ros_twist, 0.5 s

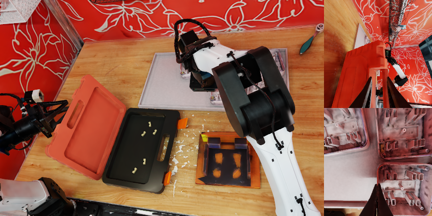R 441 -74 38, 32 -2 -95, -3 -100 1, 2. L 250 309 195, 70 -71 -13, -1 -19 98, 32. Camera -92 -191 705, 53 32 -79, 19 -95 -26

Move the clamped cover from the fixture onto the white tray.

right_twist: {linear: {x: 0.000, y: -0.001, z: 0.001}, angular: {x: 0.00, y: 0.00, z: 0.00}}
right_gripper: {position: 0.000}
left_twist: {linear: {x: 0.000, y: 0.000, z: 0.000}, angular: {x: 0.00, y: 0.00, z: 0.00}}
left_gripper: {position: 0.032}
